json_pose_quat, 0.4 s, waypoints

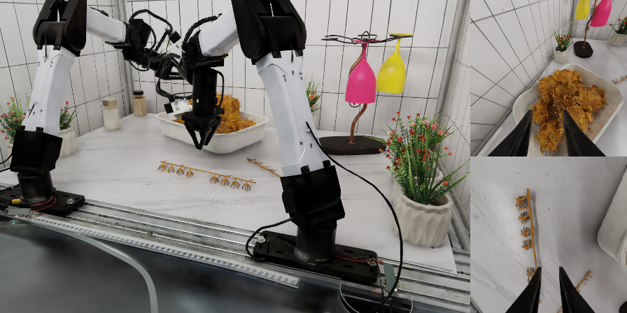R 277 29 80, 12 14 -98, 98 -18 9, 24. L 543 211 209, 50 -74 -45, -86 -50 -12, 42. Camera -503 -342 385, 87 31 -37, 34 -94 -1
{"right": {"position": [0.277, 0.029, 0.080], "rotation": [0.016, -0.761, -0.642, -0.090], "gripper": 0.024}, "left": {"position": [0.543, 0.211, 0.209], "rotation": [0.214, 0.723, -0.450, 0.478], "gripper": 0.042}}

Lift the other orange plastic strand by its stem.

{"right": {"position": [0.251, 0.012, 0.077], "rotation": [0.007, -0.754, -0.654, -0.055]}}
